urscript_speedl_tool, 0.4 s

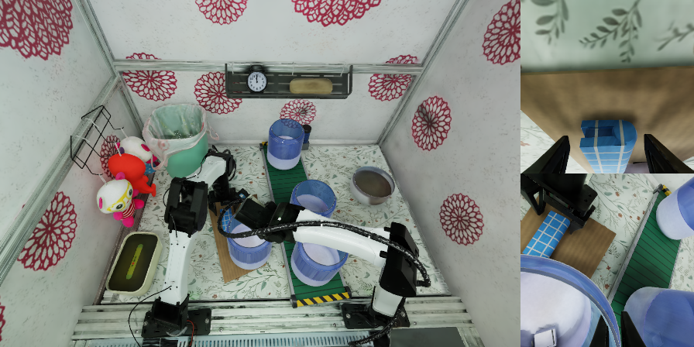R 29 703 391, -7 75 66, 71 -42 56, 10. L -118 860 490, 5 96 -27, 98 1 20, 69. Camera 888, 2 78 62, 100 -2 0

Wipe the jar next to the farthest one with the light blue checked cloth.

speedl(in_tool([-0.001, 0.000, 0.000, 0.00, 0.00, 0.00]), a=5) # right
rq_move(255) # right
speedl(in_tool([-0.001, 0.000, 0.001, 0.00, 0.00, 0.00]), a=5) # left
rq_move(62) # left
